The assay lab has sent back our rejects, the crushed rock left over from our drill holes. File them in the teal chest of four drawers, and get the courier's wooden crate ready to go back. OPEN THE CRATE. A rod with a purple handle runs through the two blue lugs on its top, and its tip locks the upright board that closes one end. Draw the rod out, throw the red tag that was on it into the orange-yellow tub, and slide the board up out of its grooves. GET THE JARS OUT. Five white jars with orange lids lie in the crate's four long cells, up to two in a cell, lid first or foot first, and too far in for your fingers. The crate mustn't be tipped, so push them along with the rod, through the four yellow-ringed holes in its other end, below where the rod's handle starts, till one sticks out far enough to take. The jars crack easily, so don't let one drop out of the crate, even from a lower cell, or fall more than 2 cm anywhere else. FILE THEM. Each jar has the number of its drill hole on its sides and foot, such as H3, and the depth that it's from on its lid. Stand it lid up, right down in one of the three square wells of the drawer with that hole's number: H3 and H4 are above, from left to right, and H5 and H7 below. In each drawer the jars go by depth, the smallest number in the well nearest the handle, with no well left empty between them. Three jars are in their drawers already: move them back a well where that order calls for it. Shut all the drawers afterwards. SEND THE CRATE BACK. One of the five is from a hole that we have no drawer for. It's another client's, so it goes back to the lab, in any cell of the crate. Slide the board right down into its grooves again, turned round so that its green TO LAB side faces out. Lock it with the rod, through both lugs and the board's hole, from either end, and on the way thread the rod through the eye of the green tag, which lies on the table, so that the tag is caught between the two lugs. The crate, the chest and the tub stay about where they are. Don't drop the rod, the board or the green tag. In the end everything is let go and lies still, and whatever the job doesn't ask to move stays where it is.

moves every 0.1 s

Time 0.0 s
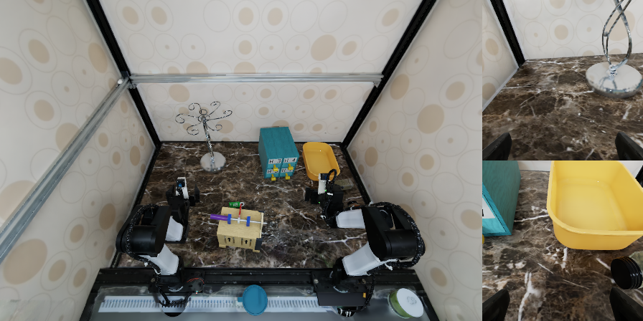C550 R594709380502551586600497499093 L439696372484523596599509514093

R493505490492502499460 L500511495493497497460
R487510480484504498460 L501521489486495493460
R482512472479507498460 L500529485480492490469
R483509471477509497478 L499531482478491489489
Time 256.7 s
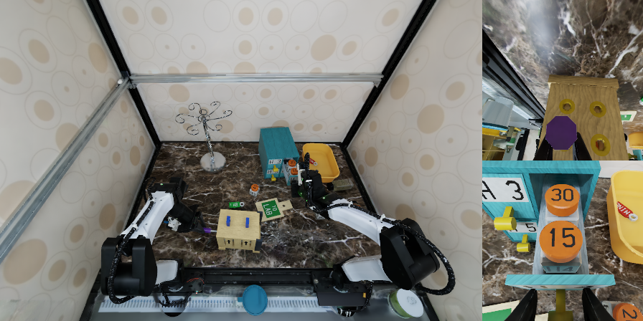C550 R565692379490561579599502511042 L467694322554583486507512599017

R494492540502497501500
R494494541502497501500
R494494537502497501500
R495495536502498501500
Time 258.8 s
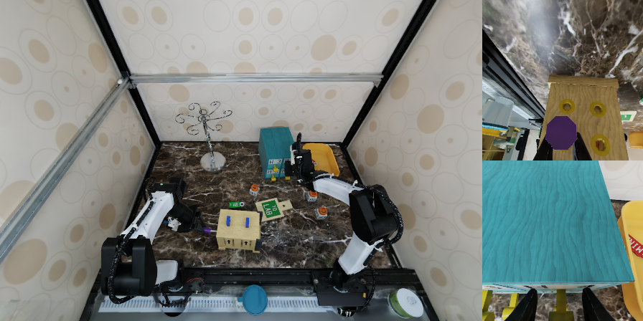C550 R562693404491560579599501510042 L467694322554583486507512599017

R500500505
R500500505
R500500505
R500500505
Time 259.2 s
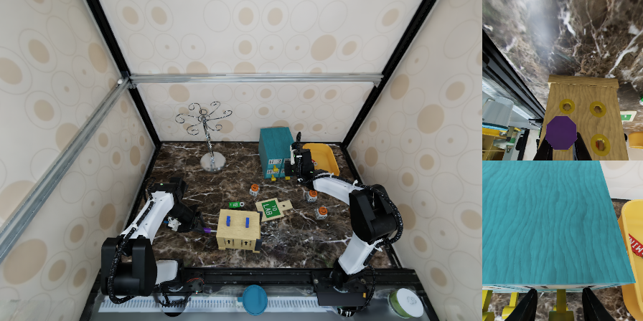C550 R562693404491561579599501510042 L467694322554583486507512599017

R500500505
R500500505
R500500505
R502499490499501499500
R503498475497502498500
R504498470496502497500
R501490460498504497508
R494482457501506498508
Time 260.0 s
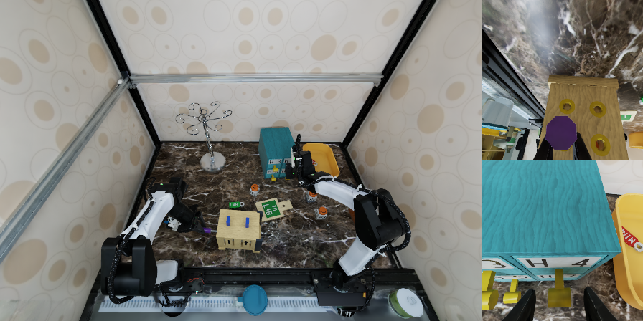C550 R562691398495562578600498508047 L467694322554583486507512599017

R495486466501506499505
R488492471501505500500
R484499475501504501500
R481503474501503501500
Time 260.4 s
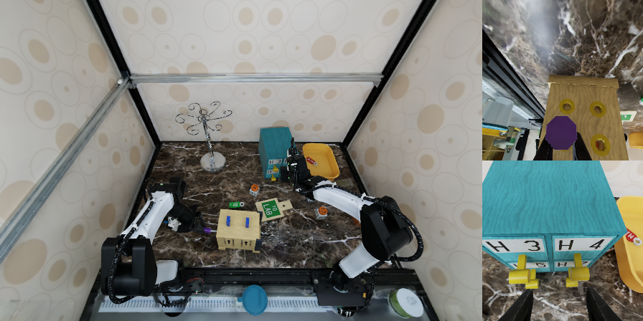C550 R556687391496559580600498507050 L467694322554583486507512599017

R482501476
R489502487501502502500
R495503495500502502500
R495506499500501502500
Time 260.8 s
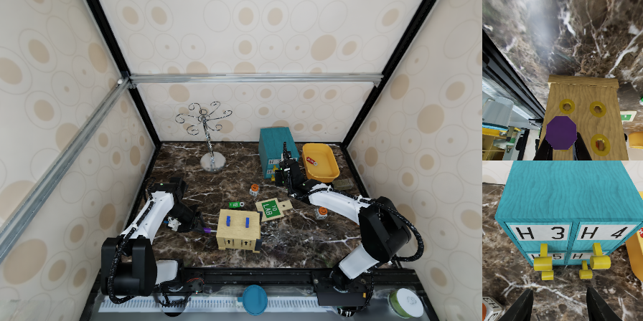C550 R550688388495559580600498507050 L467694322554583486507512599017

R493508501499499502500
R491509502
R490507502
R489503503500498502500
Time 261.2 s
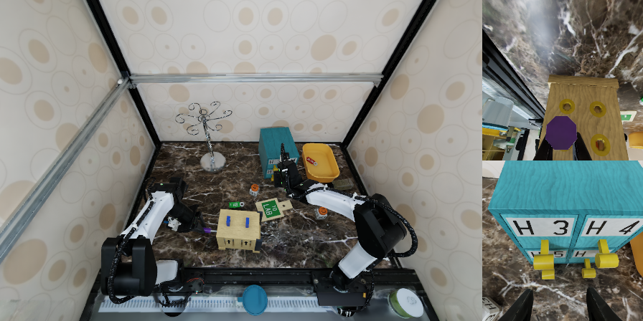C550 R549691388495561579600498508050 L467694322554583486507512599017

R487501503501497503500
R488501503501497503500
R489501501500497503500
R491500500500498503500
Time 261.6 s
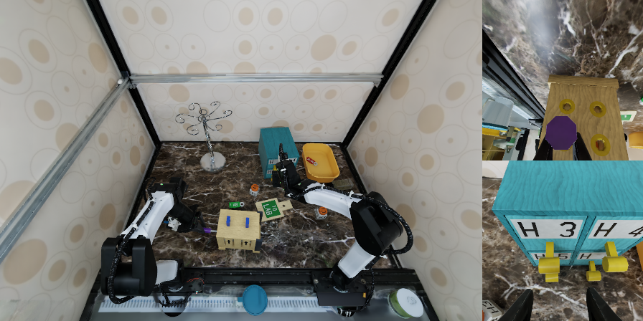C550 R548692389494561579600498508050 L467694322554583486507512599017

R492498499500498502500
R493498499
R493498499
R494499498
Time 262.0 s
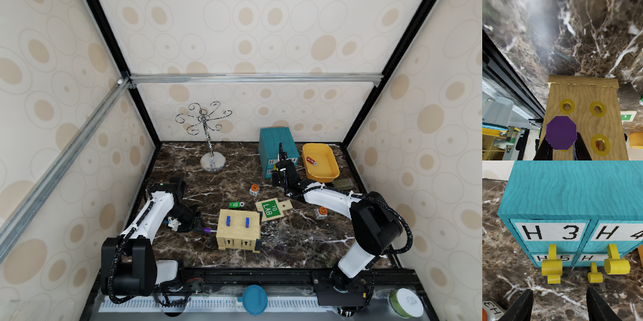C550 R547692390493560580600499509050 L467694322554583486507512599017

R495500498
R497501499
hold
hold
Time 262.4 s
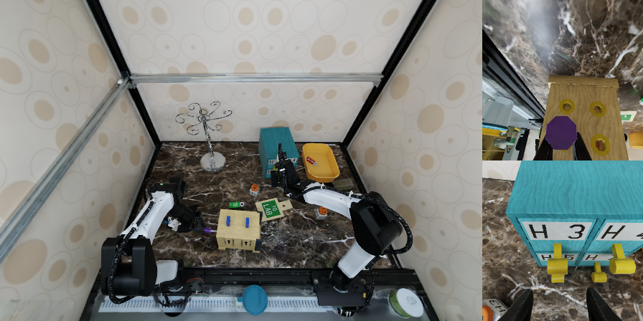C550 R546692389492560579599500510050 L467694322554583486507512599017

hold
hold
R499504506
R498507512
R497508515
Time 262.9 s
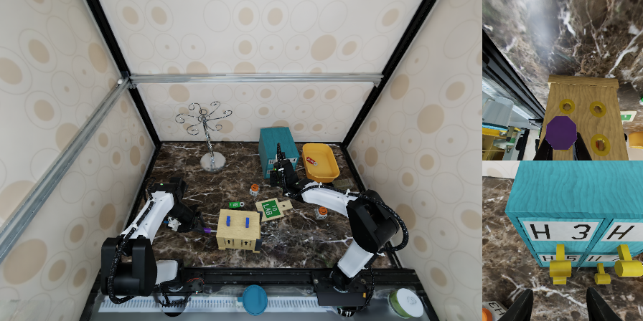C550 R545694391492561579599500511050 L467694322554583486507512599017

R499504512
R500501510
R502500511
R502501512
